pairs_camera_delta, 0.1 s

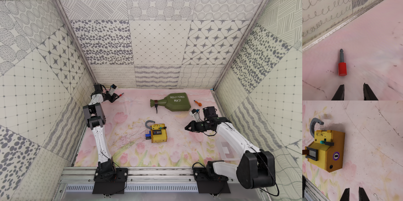R 244 188 824, -60 30 74, 80 24 55, 14. L -308 -40 1107, 54 -9 84, 73 54 -41, 26. Camera 882, 0 -63 -77

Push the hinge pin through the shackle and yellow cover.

R: position x=+0 y=+0 z=+0 grip=-1 | L: position x=-10 y=+2 z=+22 rotation rx=+2.3 ry=+1.0 rz=-2.7 grip=+1
